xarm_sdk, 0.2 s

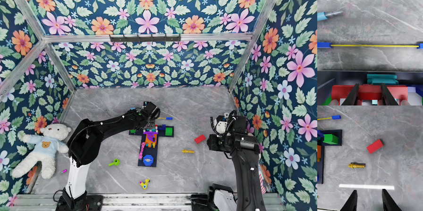R 218 -305 179, 45 18 -88, -1 -98 -21, 37. L 403 9 61, 51 -4 -86, -6 -100 1, 33. Camera -119 -67 883, 62 1 -78, 0 -100 -1
right.set_servo_cartesian([217.8, -305.3, 179.0, -166.8, -25.9, -6.7])
right.set_gripper_position(339)
left.set_servo_cartesian([403.3, 8.8, 60.6, 179.3, -30.6, -2.9])
left.set_gripper_position(303)

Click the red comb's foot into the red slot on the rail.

right.set_servo_cartesian([217.7, -305.2, 179.0, -166.7, -25.9, -6.7])
right.set_gripper_position(343)
left.set_servo_cartesian([403.3, 5.7, 60.7, 179.6, -30.5, -3.7])
left.set_gripper_position(205)
